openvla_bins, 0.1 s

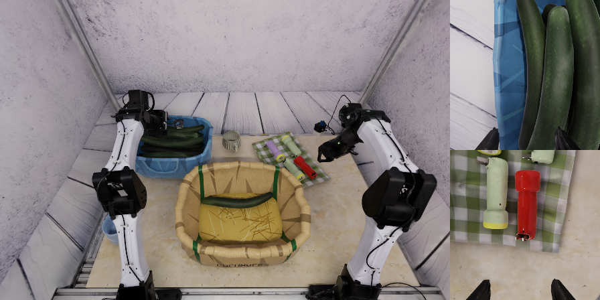R 397 27 811, -11 48 87, 89 -33 30, 48. L -249 -107 882, 27 -3 96, -4 100 4, 45. Camera 803, -1 -66 -75

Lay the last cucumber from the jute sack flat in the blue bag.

128 128 128 128 128 128 139 129 132 113 127 129 130 128
